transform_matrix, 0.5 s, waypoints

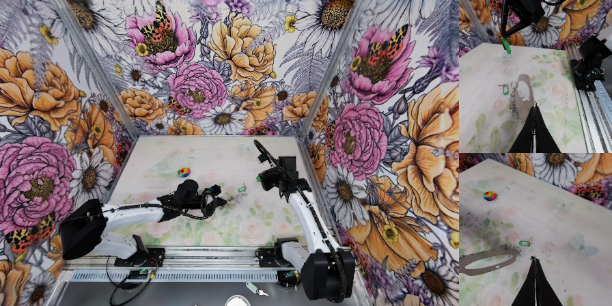R 296 -224 191, 61 41 -67, 56 -83 0, 2. L 186 -53 149, 18 -89 -41, -98 -20 0, 2. Camera -149 -83 875, 65 1 -76, 0 -100 0
right matrix: 0.556 0.560 0.614 0.296 0.378 -0.829 0.413 -0.224 0.740 0.002 -0.672 0.191; gripper: 0.002
left matrix: 0.080 -0.980 0.182 0.186 -0.403 -0.199 -0.893 -0.053 0.912 -0.002 -0.411 0.149; gripper: 0.002

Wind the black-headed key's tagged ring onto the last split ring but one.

right matrix: 0.557 0.560 0.614 0.296 0.377 -0.829 0.413 -0.224 0.740 0.002 -0.673 0.191; gripper: 0.000
left matrix: 0.286 -0.881 0.376 0.221 0.001 -0.392 -0.920 -0.036 0.958 0.264 -0.111 0.201; gripper: 0.000
